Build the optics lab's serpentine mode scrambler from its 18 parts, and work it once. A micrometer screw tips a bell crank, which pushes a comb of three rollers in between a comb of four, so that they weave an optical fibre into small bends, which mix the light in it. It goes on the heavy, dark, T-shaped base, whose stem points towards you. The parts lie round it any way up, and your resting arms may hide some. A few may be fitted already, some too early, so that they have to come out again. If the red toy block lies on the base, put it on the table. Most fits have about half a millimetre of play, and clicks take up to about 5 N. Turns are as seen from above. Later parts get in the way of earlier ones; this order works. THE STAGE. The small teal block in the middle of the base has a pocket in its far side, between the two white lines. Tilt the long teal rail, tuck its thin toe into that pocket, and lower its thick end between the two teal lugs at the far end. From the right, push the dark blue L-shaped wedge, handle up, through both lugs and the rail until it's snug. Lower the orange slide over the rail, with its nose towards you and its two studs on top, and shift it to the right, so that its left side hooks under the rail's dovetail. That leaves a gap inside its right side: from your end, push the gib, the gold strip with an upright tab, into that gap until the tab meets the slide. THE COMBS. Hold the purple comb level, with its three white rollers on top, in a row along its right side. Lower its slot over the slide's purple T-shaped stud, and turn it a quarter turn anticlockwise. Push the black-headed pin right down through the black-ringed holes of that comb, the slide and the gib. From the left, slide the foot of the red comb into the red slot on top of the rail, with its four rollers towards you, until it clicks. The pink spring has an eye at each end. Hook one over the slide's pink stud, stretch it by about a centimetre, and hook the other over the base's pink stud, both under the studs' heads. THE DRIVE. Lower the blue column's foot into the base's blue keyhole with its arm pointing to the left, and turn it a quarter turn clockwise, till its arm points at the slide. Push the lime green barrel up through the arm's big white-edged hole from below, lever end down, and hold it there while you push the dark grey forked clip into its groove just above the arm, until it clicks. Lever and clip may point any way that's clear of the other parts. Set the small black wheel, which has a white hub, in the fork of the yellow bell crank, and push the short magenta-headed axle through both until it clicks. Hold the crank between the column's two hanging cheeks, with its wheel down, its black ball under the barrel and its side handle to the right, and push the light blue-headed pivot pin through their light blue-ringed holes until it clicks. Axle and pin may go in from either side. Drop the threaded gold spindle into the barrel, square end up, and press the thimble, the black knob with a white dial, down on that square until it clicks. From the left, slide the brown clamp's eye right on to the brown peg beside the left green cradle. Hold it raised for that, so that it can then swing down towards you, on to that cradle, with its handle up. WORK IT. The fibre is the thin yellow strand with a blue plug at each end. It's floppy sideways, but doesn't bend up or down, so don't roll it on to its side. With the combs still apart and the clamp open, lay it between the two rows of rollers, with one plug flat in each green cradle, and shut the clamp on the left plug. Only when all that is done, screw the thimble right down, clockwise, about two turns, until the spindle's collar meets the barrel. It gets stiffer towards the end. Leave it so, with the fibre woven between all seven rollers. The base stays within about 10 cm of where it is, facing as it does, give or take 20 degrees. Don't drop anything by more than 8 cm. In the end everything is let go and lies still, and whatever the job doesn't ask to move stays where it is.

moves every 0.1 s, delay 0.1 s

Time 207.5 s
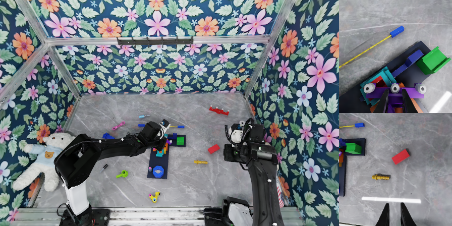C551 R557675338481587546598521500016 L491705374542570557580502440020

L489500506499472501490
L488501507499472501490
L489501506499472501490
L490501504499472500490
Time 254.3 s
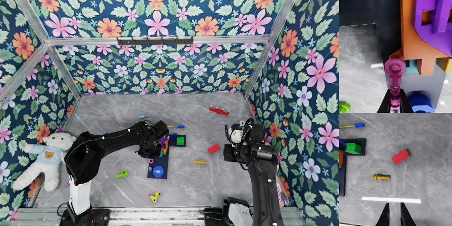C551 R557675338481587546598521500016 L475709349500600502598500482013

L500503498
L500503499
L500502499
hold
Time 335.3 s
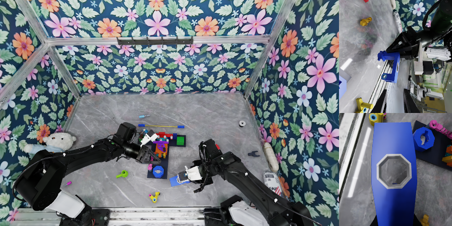C551 R517698318449586501477485596026 L484679331590535475526410466024

R466494518495513499490 L463510506503489517500
R464494521496516499490 L462509506503489517500
R463495523496517499490 L462508506503489517500
R463496522496516499490 L463506507503489516500
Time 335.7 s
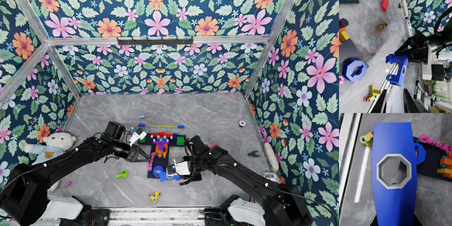C551 R505695321449586499484492598026 L472678333587547489541416465024

R462497523496517499490 L461504508504488516500
R461498523496517500490 L459502509505488517500
R464498521497515500490 L463501509505489516500
R469503520498514500490 L461500510506489516500
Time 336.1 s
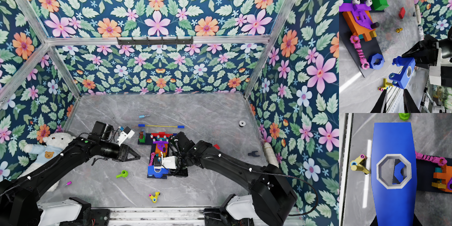C551 R492694325449586498496500600026 L460677336581558503555424467024

R473507518499512500490 L459500510506488517500
R479508516500510500490 L463501510504489515500
R487512513501508500490 L461500510505489516500
R492515512503506500490 L458500511505488516500
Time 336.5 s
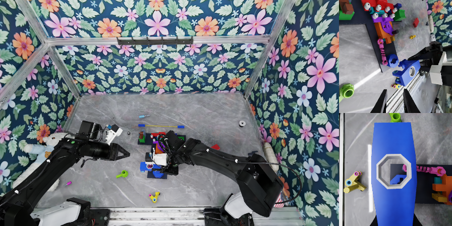C551 R486696327450586498504505600026 L449676338573566516568433469024

R496515511504504500490 L462500509504489515500
R498514508504503499490 L461499509505489515500
R501513506503502498490 L460499509505489516500
R502511505503502498490 L462499509504490515500
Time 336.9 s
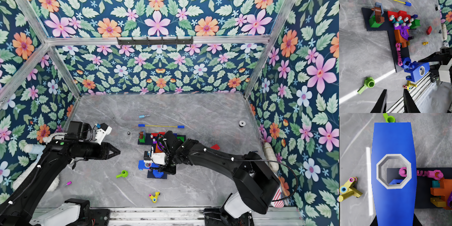C551 R484697328448585500506504600026 L437675341561573529579444475024

R503511505502502498490 L465499509504491514500
R503511505502502498490 L470499508504492512500
R503511504502502498490 L473500508503493511500
R503510504502502498490 L477499507503494510500
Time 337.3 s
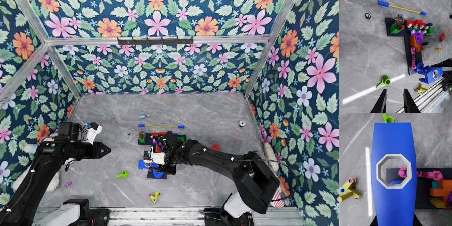C551 R484698329448586501506503600026 L428675342551577538586454479024

R502506503 L481500506501495508500
R500502503 L484499506501495507500
L485499506501496506500
L486498506502496506500
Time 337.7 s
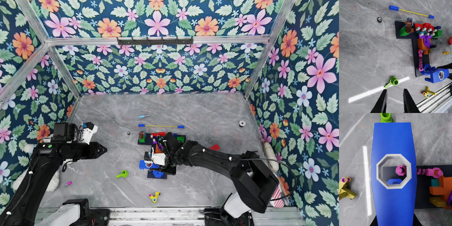C551 R484700330449586503508501600026 L424675343546579541589458482024

L486498506502496506500
L486498506502496506500
L488499506501496505500
L490500506500497504500
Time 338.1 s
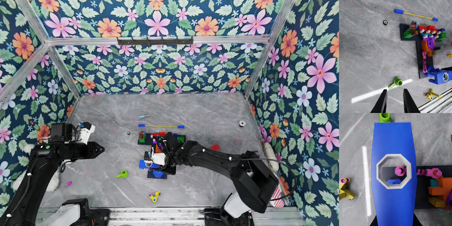C551 R484700330449586503508501600026 L421675344542579544591461484024

L493500505500498504500
L494499505500498503500
L495499505500498503500
L495499505500498503500
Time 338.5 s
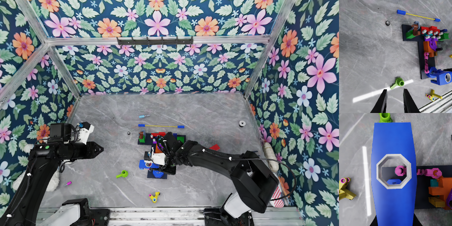C551 R484700330449586503508501600026 L420675344541580545591462484024

L496499505
L497499504
L499500503
hold
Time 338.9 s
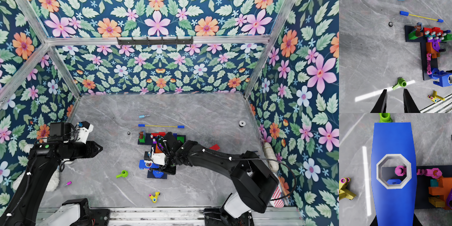C551 R484700330449586503508501600026 L419675345538581545592465485024

hold
hold
hold
hold
hold
